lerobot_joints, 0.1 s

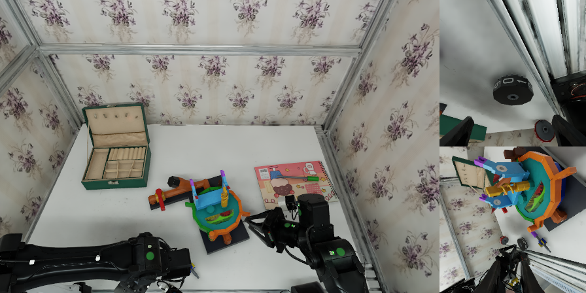R joints 10 38 39 -44 -40 66, 178 -160 204, 44 74 -52, -37 -38 -85, 22. L joints -76 83 56 -77 -14 41, 82 143 87, 19 29 -94, -87 49 -3, 89. Camera -113 -62 867, 65 -1 -76, 0 -100 2
{"right_j1.pos": 9.6, "right_j2.pos": 38.5, "right_j3.pos": 39.2, "right_j4.pos": -44.4, "right_j5.pos": -40.0, "right_j6.pos": 66.2, "right_grip.pos": 24, "left_j1.pos": -76.4, "left_j2.pos": 82.9, "left_j3.pos": 55.8, "left_j4.pos": -76.8, "left_j5.pos": -14.3, "left_j6.pos": 41.3, "left_grip.pos": 100}

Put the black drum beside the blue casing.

{"right_j1.pos": 9.6, "right_j2.pos": 38.5, "right_j3.pos": 39.2, "right_j4.pos": -44.4, "right_j5.pos": -40.0, "right_j6.pos": 66.2, "right_grip.pos": 25, "left_j1.pos": -76.0, "left_j2.pos": 84.7, "left_j3.pos": 53.5, "left_j4.pos": -76.4, "left_j5.pos": -16.6, "left_j6.pos": 42.6, "left_grip.pos": 100}
